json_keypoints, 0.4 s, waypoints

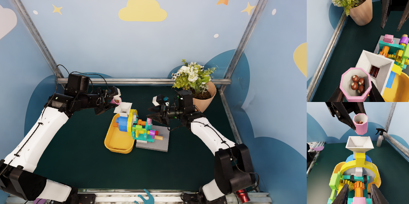R 339 -50 256, 16 96 -25, 99 -16 2, 37. L 362 115 314, 48 -64 -60, -88 -30 -38, 38. Camera -117 -63 898, 63 0 -77, 0 -100 0
{"right": {"points": [319.6, -164.8, 285.2, 310.3, -45.6, 254.9, 366.7, -54.5, 256.3]}, "left": {"points": [304.5, 192.7, 385.3, 336.7, 106.8, 302.7, 387.1, 124.1, 324.4]}}

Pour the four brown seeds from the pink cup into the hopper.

{"right": {"points": [319.6, -163.7, 286.7, 309.9, -45.0, 254.9, 365.9, -53.6, 255.9]}, "left": {"points": [297.8, 167.0, 400.5, 358.3, 114.9, 310.4, 374.5, 118.0, 321.7]}}
